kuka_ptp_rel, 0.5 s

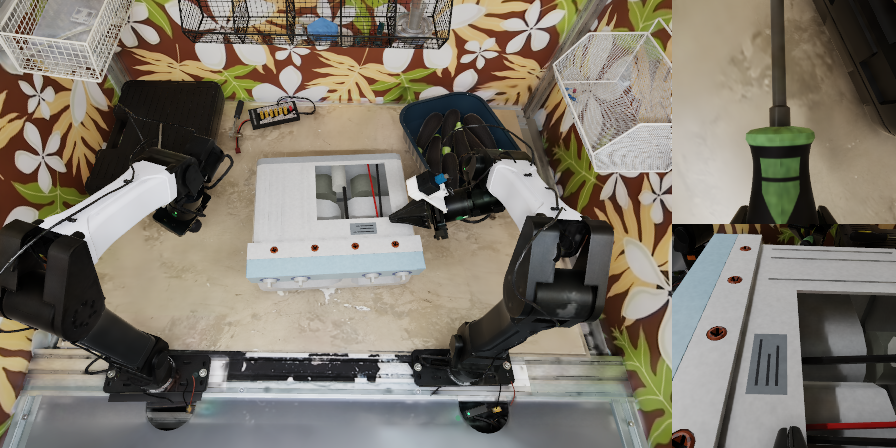R joints -5 92 63 -76 -67 -106, 252 -170 180, -3 93 -37, 100 3 0, 0. L joints -19 92 67 -61 -26 -81, 299 281 104, 18 40 -90, 89 -45 -2, 31. Camera -113 -36 834, 48 -2 -88, -2 -100 1

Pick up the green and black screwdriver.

L: PTP_REL {A1 -0.64, A2 6.42, A3 -9.42, A4 13.23, A5 -0.16, A6 -5.54}
L: GRIP(0.0)
